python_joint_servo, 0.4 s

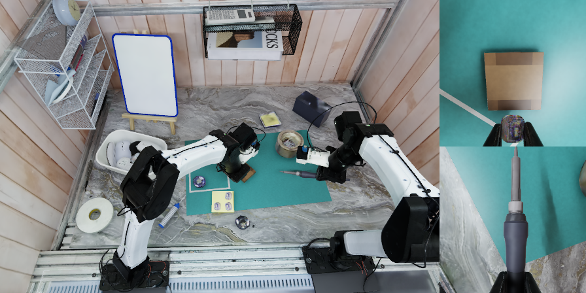R joints -3 76 58 -68 -12 -71, 228 -281 122, 9 22 -97, 93 -38 0, 15. L joints -47 119 89 -47 2 4, 294 -26 43, 12 -19 -97, -79 -61 2, 19. Camera -141 43 871, 56 -2 -83, -7 -100 -2
right.servo_j([-0.058, 1.321, 1.017, -1.189, -0.213, -1.239])
right.gripper.move(0.015)
left.servo_j([-0.820, 2.073, 1.552, -0.823, 0.036, 0.065])
left.gripper.move(0.019)

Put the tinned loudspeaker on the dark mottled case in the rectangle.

right.gripper.move(0.000)
left.servo_j([-0.592, 1.667, 1.088, -0.589, 0.071, 0.282])
left.gripper.move(0.008)
